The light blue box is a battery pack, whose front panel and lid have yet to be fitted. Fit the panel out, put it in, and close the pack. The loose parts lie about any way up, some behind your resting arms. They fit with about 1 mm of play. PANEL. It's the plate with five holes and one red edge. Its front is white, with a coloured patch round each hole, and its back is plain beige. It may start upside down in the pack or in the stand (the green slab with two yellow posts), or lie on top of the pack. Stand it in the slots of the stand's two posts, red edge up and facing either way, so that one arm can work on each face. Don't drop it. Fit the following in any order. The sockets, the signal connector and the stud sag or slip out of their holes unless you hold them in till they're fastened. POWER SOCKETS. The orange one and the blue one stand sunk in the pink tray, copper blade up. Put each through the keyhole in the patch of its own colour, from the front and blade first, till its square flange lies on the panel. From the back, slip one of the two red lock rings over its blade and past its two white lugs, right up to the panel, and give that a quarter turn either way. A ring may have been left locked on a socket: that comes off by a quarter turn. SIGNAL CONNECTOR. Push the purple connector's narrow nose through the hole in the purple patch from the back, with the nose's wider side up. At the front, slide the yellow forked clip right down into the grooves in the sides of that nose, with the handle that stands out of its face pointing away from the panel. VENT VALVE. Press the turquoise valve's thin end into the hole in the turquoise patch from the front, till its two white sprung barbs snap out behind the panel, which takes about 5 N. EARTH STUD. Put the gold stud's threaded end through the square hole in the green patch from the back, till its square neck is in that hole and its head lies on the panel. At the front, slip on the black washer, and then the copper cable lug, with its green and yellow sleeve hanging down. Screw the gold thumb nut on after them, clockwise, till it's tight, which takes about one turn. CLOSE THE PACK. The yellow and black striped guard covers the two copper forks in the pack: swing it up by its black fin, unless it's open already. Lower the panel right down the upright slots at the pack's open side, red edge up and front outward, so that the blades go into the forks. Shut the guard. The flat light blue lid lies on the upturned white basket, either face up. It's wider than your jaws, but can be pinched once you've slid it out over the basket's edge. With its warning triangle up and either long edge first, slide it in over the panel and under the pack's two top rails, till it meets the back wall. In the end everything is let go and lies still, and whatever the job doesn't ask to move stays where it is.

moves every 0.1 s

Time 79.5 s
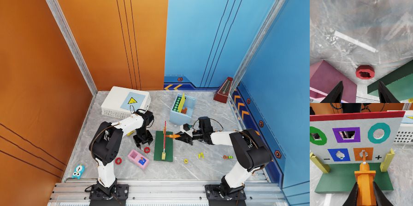C550 R534704352406533507507501600024 L486716342507597478588504547057

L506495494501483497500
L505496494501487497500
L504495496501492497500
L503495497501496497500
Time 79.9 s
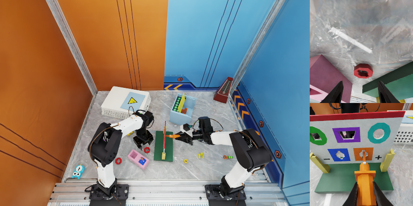C550 R534704352406533507507501600024 L487716342510597479583504556057

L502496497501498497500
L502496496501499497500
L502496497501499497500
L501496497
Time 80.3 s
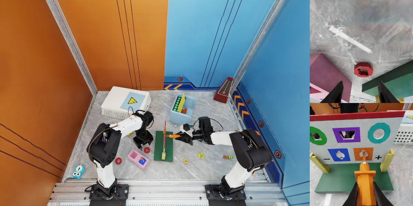C550 R534704352406533507507501600024 L487716341511597480582503558057

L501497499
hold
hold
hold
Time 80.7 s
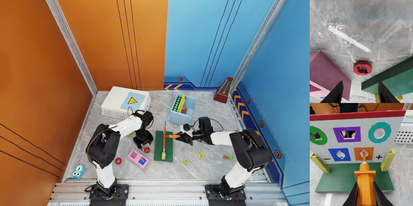C550 R534704352406533506507501600024 L488715341513597480582501558057

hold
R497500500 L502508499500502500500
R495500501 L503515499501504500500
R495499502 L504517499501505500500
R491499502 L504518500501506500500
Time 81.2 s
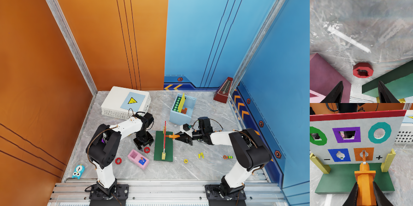C550 R534704352406533506507502600024 L488717340513597481582501557057

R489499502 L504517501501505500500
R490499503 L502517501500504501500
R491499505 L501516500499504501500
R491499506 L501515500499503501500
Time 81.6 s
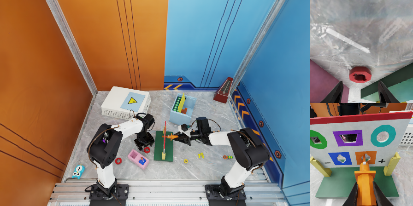C550 R531704351405532504506503600024 L489720341514597482584498555057

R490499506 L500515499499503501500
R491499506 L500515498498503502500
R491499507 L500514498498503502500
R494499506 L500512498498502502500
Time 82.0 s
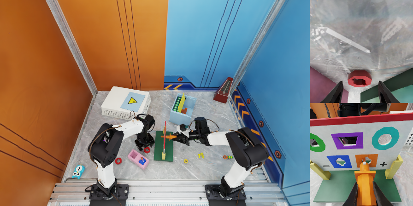C550 R529704351405532504505503600024 L490722340513597482584498555057

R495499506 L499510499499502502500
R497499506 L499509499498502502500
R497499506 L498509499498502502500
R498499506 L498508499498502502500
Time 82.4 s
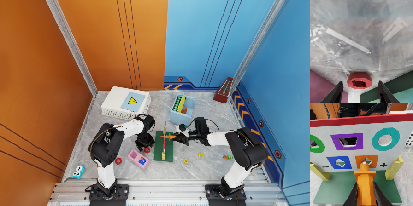C550 R528704351405532504506503600024 L490723340513597481584499554057

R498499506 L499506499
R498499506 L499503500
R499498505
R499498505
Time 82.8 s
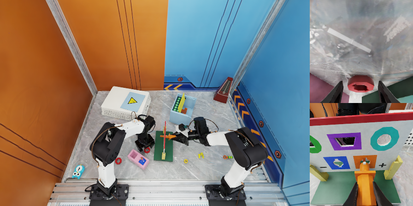C550 R528705352406533506507502600024 L490724340512597480585500553057

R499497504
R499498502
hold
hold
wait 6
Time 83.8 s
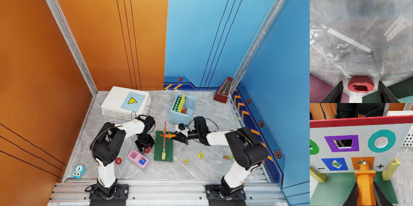C550 R528704353406533507507501600024 L489724340512597480585500553057

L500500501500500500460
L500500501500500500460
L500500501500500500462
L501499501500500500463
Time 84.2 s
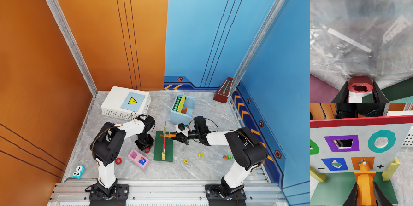C550 R528704353406533507507501600024 L489724340512597480585500553037

L501500501500500500463
L500500500500500500463
hold
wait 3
L500486500
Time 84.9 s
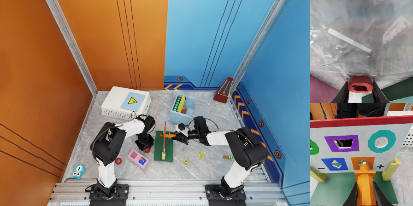C550 R528704353406533507507501600024 L490724340512597480585500553037

L500473500
L500463501504503499490
L500458501508507498490
L499464500513512498490
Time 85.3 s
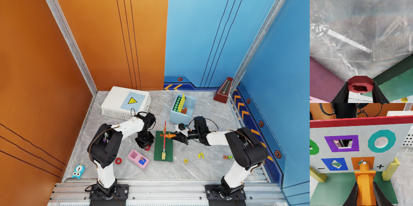C550 R528704353406533507507501600024 L490716341513598483587497550037

L500472502516516498490
L500481504518518498490
L499487505519519498490
L499490507520520498490
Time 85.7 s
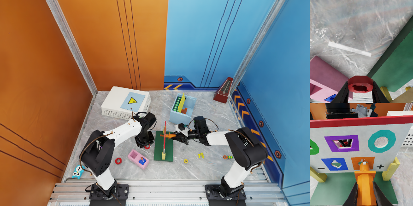C550 R528704353406533507507501600024 L490711341513599496594490533037

L501489509522520497490
L503488512523521496490
L504487513524521496490
L505487515525521496490
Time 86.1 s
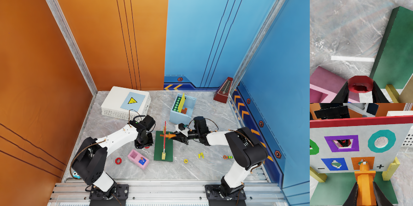C550 R528704353406533507507501600024 L490709341516598510598483511037

L506487515525521495490
L507487515525521495490
L508486516525521495490
L509485516526521495490
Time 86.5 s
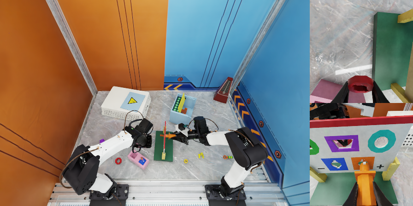C550 R528704353406533507507501600024 L490708342521595523598480491037

L509485516526521494490
L510484516526521494490
L511483517526521493490
L512482517527522493490
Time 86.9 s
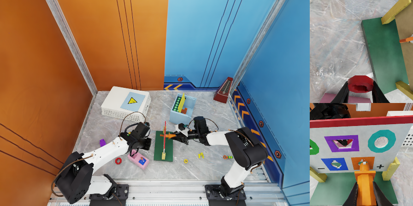C550 R528704353406533507507501600024 L491707344531588536592482465037

L512481517527522492490
L511480517527522492490
L513479517527522491490
L514479517527523491490
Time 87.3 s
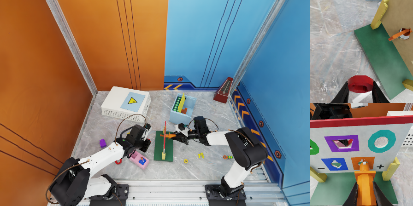C550 R528704353406533507507501600024 L491707345540581544584488447037

L514478516527523491490
L515476515528523490490
L515475514529524490490
L515474513529525490490
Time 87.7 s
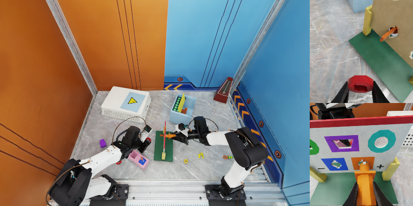C550 R528704353406533507507501600024 L492707348553570548570496428037

L515474513530525490490
L516475511529525490490
L515478509529525491490
L514478508529525491490
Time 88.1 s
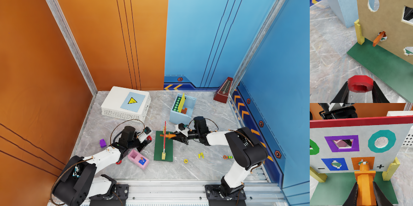C550 R528704353406533507507501600024 L494706350566558548554508416037

L513477508530525491490
L513477506530526491490
L513477505530526491490
L512477503530526491490
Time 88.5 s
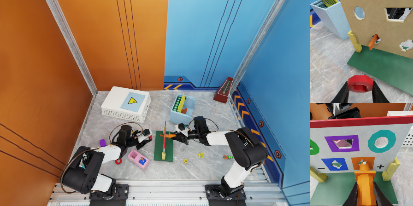C550 R528704353406533507507501600024 L495706353578546543537522410037

L511478502530526491490
L511478501531526491490
L510478501531526491490
L510476503532526491490
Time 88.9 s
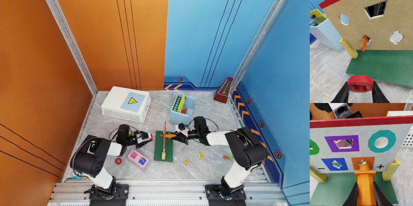C550 R528704353406533507507501600024 L497707353588535533519537409037

L509475504533526491490
L508477503532526491490
L506481500531526492490
L505484498528524493490
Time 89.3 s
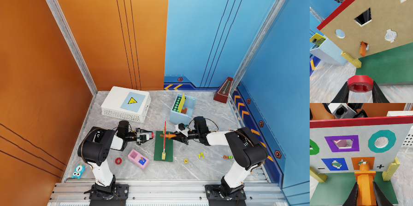C550 R528704353406533507507501600024 L498706356595524520503557418037

L504486496525521493490
L502489494517516494490
L500491493511511495490
L499491494506507496490
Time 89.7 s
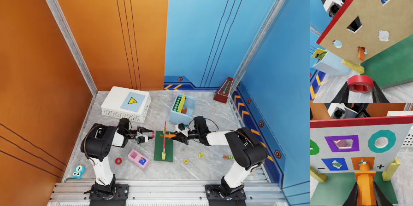C550 R528704353406533507507501600024 L499705356598519511495568427037

L499492495504505497490
L499492497503504497490
L499492497503503497490
L499492498503503497490
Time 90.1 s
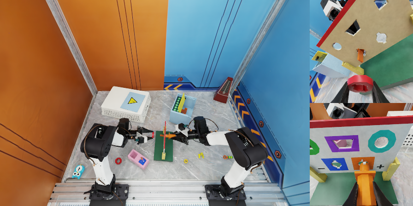C550 R528704353406533507507501600024 L499704355598517509494569428037

L499494499503502498490
L500495500
L500497501
L500497501
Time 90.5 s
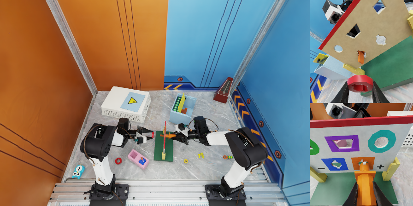C550 R528704353406533507507501600024 L499703355599516507494570429037

L500498501
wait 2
R498500499 L500500499
R495500498 L500501498
R495500498 L500501497
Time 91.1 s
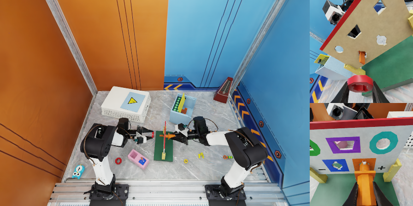C550 R527704352406533506507501600024 L499703355599515507494571430037

R497501500 L499502497
L499503497
L499503497
L499503497
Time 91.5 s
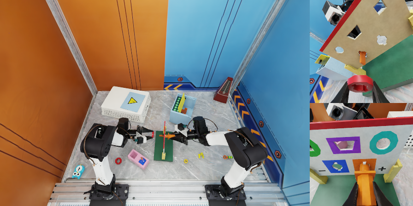C550 R527704352406533506507502600024 L499702355599515507494572431037

L499503497
L499503497
L500502497
hold
hold
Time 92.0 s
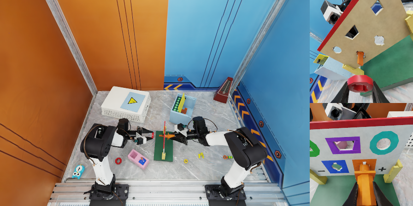C550 R526704352406533506507501600024 L499703354599515507494571430037

hold
hold
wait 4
R498501500
R494501500
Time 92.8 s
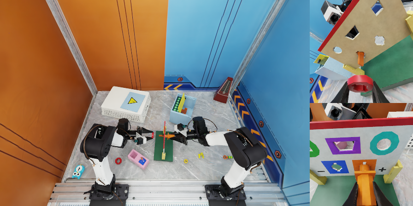C550 R526704352406533506507501600024 L499703354599515507494571430037

R491500501
R490499501
R491499501
R491499501
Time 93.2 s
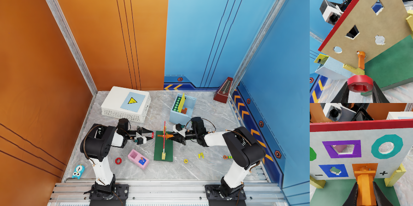C550 R524704352406533507508501600024 L499703354598516508494571430037

R490499501
R491499501
R493499501
R495499501
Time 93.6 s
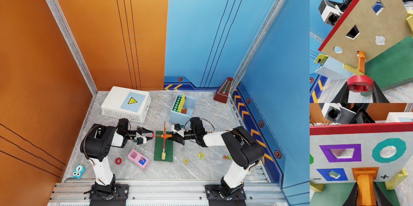C550 R522704353406533507508500600024 L499703354598516508494571430037

R496499501
R496499501
R497499501
R497499501
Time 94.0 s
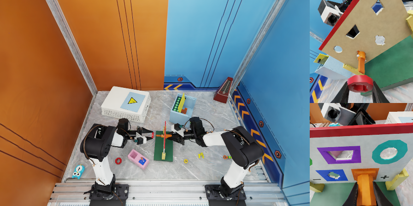C550 R522704353406533507508501600024 L499703354598516508494571430037

R497499501
R497499501
R497499501
R497499501
R498499501
R497499501
R497499501
R497499501
R497499501 L502501499
R497499501 L505501499
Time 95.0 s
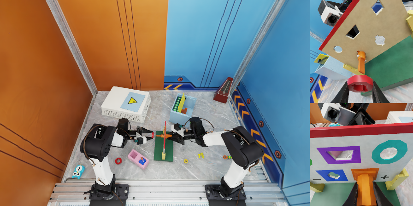C550 R522704353406533507508502600024 L499703354598515508494571430037

R497499501 L508501499
R498499501 L510501499
R497499501 L507502500
R497499501 L505503501
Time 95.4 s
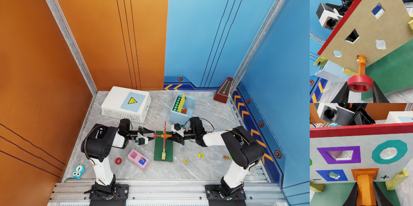C550 R522704353406533507508502600024 L501702353599515507494572431037

R497499501 L504504502
R498499501 L506504501
R498499501 L507505500
R497499501 L505506500
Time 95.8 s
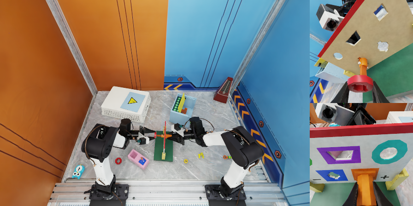C550 R522704353406533507508502600024 L503701354599515508494572431037

R497499501 L502507501
R497499501 L501507501
R497499501 L501507501
R498499501 L501507501
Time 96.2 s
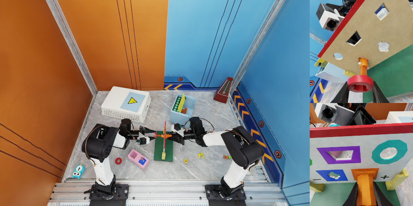C550 R522704353406533507508502600024 L503701354599515508495572431037

R498499501 L501507500
R497499501 L501506500
R497499501 L500504500
R497499501 L500502500
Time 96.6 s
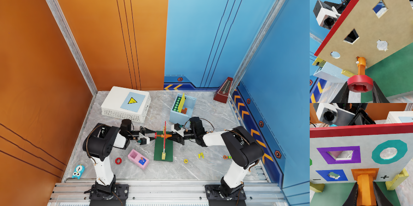C550 R522704353406533507508502600024 L503703354598515508494571430037

R498499501
R497499501
R497499501
R498499501
R498499501 L503501500
R498499501 L506501499
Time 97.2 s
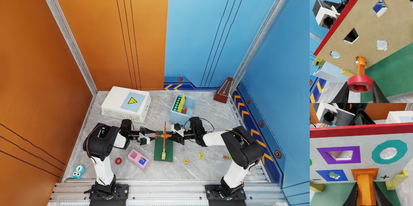C550 R522704353406533507508502600024 L504703354598516508494571430037

R498499501 L510501499
R498499501 L512499499
R498499501 L508499501
R498499501 L508498502
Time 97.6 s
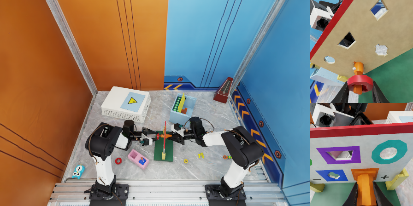C550 R522704353406533507508502600024 L507704353598516507494571430037

R497499501 L507498502
R497499501 L508498502
R498499501 L508497502
R498499501 L507498502
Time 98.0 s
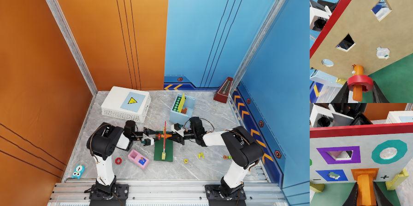C550 R522704353406533507508502600024 L509704352598516508494571430037

R497499501 L508498502
R498499501 L508498502
R498499501 L506498502
R497499501 L504497502
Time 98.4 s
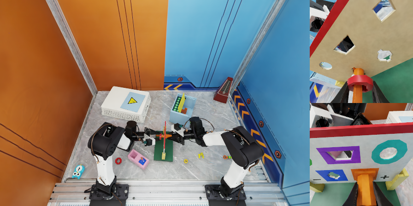C550 R522704353406533507508502600024 L511704352598516508494571430037

R498499501 L503497502
R498499501 L503497502
R498499501 L503497502
R498499501 L503497502
R498499501 L502498501
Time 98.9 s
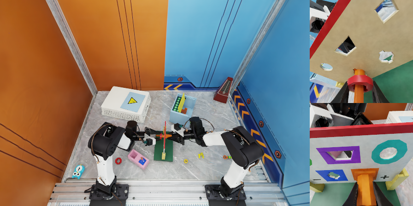C550 R522704353406533507508502600024 L511704353598516508494571430037

R498499501
R498499501
R498499501
R498499501
R498499501
R497499501
R497499501 L502499500
R498499501 L505499499
R498499501 L508499499
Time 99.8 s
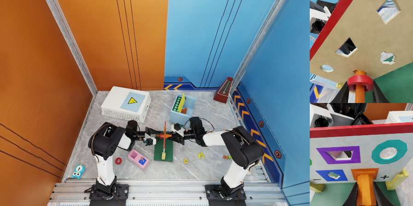C550 R522704353406533507508502600024 L512703353598516508494571430037

R498499501 L509500500
R498499501 L510499500
R498499501 L509499500
R497499501 L506499500
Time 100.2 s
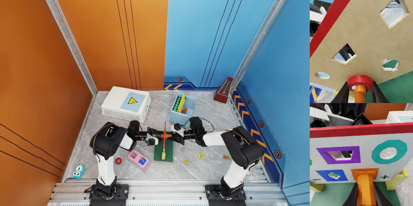C550 R522704353406533507508502600024 L515704352598516507494571430037

R497499501 L503499501
R498499501 L503499500
R498499501 L503499500
R497499501 L503499500
R498499501 L503499500
R498499501 L502499500
R498499501 L502499500
R497499500 L502499500
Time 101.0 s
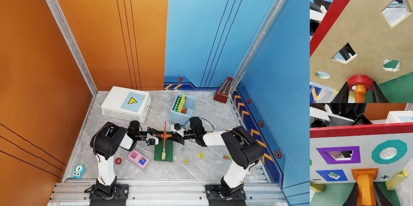C550 R522704353406533507508502600024 L515704353598516508494570429037

R497499500 L502499499
R497499500 L502499499
R497499500 L502499499
R497499500 L502499499
R497499500 L502499499496500500490
R497499500 L502499499490500501490
R497499500 L502499498483500501490
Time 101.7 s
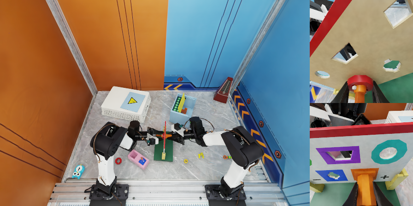C550 R522704353406533507508502600024 L515704353598516508494569428037

R497499500 L502499498477501502490
R497499500 L502499498472501503490
R497499500 L502499498469500504490
R497499499 L502499498468500504490
